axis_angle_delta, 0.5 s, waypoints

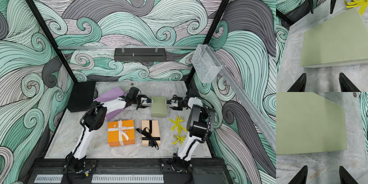R 418 -336 84, 48 50 -72, 86 -8 51, 56. L 435 -146 84, 24 -80 -54, -86 8 -51, 57. Camera -129 -65 882, 65 0 -76, -1 -100 0

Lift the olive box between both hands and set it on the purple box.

right position: 0.2 2.2 -4.2; rotation: 0.53 0.81 0.24 9.5; gripper: 5.5
left position: -0.2 -2.4 -4.4; rotation: 0.62 0.71 0.32 10.7; gripper: 5.6
